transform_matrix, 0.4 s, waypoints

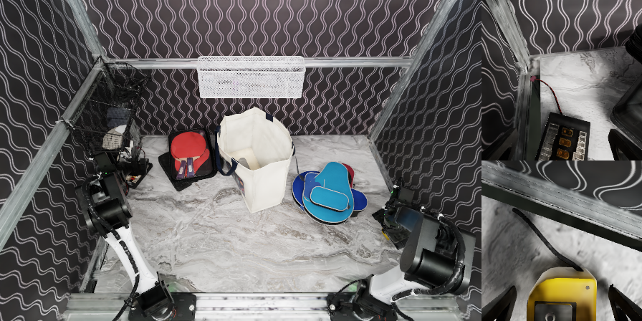R 243 -488 18, 15 -42 -90, -94 -34 0, 93. L 537 509 78, 86 -11 -50, -14 -99 -2, 93. Camera -137 62 892, 63 0 -77, 0 -100 0
right matrix: 0.300 -0.942 0.152 0.243 -0.844 -0.336 -0.417 -0.488 0.444 -0.003 -0.896 0.018; gripper: 0.093
left matrix: 0.490 -0.138 0.861 0.537 -0.084 -0.990 -0.111 0.509 0.868 -0.018 -0.497 0.078; gripper: 0.093

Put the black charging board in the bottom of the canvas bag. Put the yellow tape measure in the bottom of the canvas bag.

right matrix: 0.289 -0.947 0.139 0.242 -0.841 -0.321 -0.435 -0.489 0.456 0.009 -0.890 0.017; gripper: 0.094
left matrix: 0.679 -0.156 0.717 0.537 -0.089 -0.987 -0.131 0.502 0.728 0.025 -0.685 0.012; gripper: 0.094
